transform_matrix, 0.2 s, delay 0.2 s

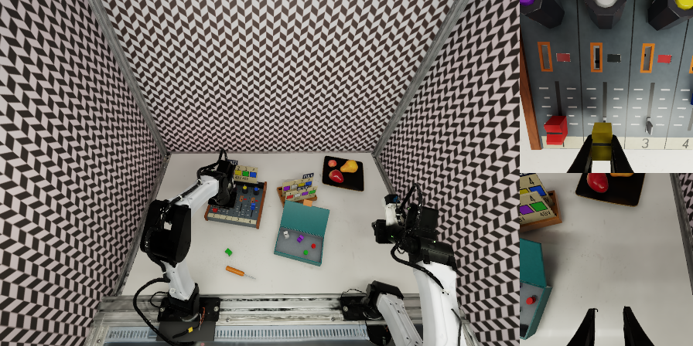R 215 -334 187, 65 0 -76, 0 -100 0, 24. L 360 207 81, 20 -3 -98, -18 -98 -1, 15. Camera -123 71 879, 64 0 -77, -1 -100 0
right matrix: 0.757 0.001 0.653 0.215 0.001 -1.000 0.000 -0.334 0.653 0.001 -0.757 0.187; gripper: 0.024
left matrix: 0.963 -0.180 0.199 0.360 -0.178 -0.984 -0.029 0.207 0.201 -0.008 -0.980 0.081; gripper: 0.015

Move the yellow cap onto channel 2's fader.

right matrix: 0.757 0.000 0.654 0.215 0.001 -1.000 -0.002 -0.334 0.654 0.002 -0.757 0.187; gripper: 0.025
left matrix: 0.968 -0.182 0.173 0.357 -0.180 -0.983 -0.028 0.207 0.176 -0.004 -0.984 0.073; gripper: 0.000
